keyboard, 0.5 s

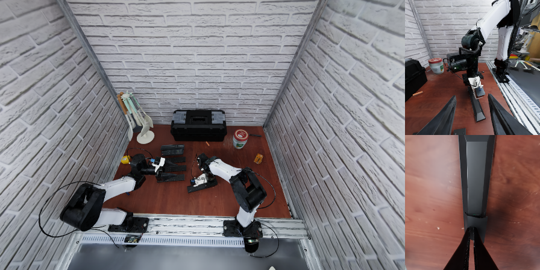R 36 894 344, -3 100 -2, -26 1 97, 6. L -153 723 350, 100 4 -1, -1 0 -100, 55. Camera 932, 0 77 64, 100 1 0

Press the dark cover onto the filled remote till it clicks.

R> d10 f17 s13 k3 l3
